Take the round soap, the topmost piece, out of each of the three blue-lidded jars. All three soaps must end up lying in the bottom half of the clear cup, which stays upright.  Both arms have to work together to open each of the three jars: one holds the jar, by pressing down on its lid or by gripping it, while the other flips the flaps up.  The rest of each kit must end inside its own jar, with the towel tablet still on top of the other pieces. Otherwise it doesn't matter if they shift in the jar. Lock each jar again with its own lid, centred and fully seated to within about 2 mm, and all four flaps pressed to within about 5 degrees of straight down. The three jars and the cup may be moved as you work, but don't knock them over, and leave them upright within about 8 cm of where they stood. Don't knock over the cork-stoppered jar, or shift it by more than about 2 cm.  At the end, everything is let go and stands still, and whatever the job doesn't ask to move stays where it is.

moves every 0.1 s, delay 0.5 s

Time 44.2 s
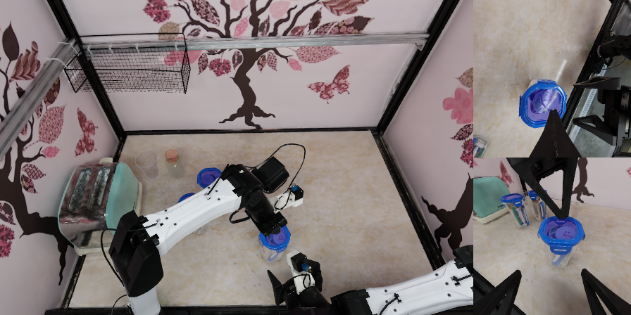C550 R524691317458536583590503545087 L521680333543590490539471412000

R509501505503503498500 L509486499502504491500
R509502505503503498500 L508486499501503492500
R508502504503503498500 L506488499501502493500
R506501503502502498500 L504491500500501496500
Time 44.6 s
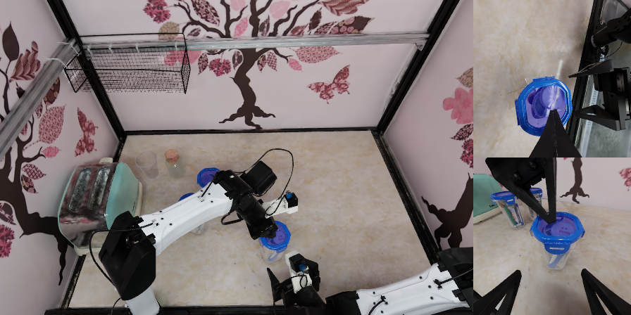C550 R524695319461534585591501541087 L519684332549586485523470407000

R503500502 L502495501
R502501501
hold
hold
